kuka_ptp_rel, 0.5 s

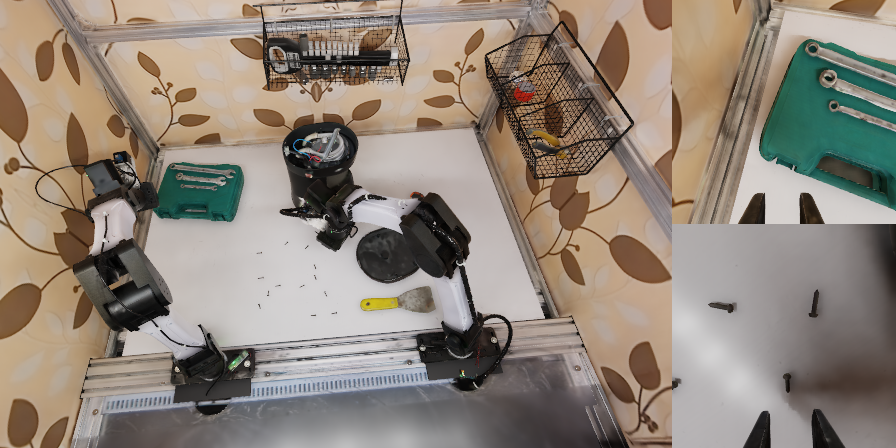R joints 42 118 85 -47 0 -11, 307 -13 34, 12 13 -98, 81 -59 2, 24. L joints 25 95 73 -26 11 11, 421 476 168, 67 13 -73, 19 -98 -1, 19. Camera -190 -1 956, 52 -2 -86, -8 -100 -2

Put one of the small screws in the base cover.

R: PTP_REL {A1 -0.01, A2 1.09, A3 -1.39, A4 2.59, A5 -0.37, A6 -0.21}
R: GRIP(24.5)
L: PTP_REL {A1 -0.16, A2 -0.13, A3 -0.14, A4 0.42, A5 -0.07, A6 0.10}
L: GRIP(18.9)
